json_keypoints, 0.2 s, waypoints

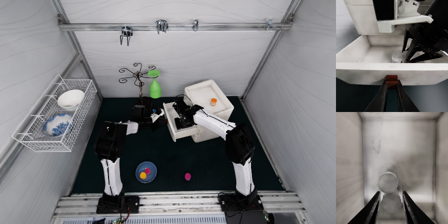R 408 -31 113, 38 9 -92, 24 -97 0, 43. L 431 71 117, 25 -92 -31, -97 -26 1, 16. Camera -130 65 879, 64 -1 -76, -2 -100 0
{"right": {"points": [362.6, -41.8, 222.9, 400.8, -0.2, 112.5, 416.0, -61.2, 112.7]}, "left": {"points": [401.9, 181.1, 155.0, 414.2, 66.3, 117.5, 448.6, 75.6, 117.2]}}

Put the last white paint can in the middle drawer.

{"right": {"points": [361.1, -42.0, 234.6, 398.8, -0.1, 124.1, 414.6, -61.0, 124.3]}, "left": {"points": [401.9, 181.0, 154.9, 415.8, 66.7, 117.6, 446.7, 75.1, 117.2]}}
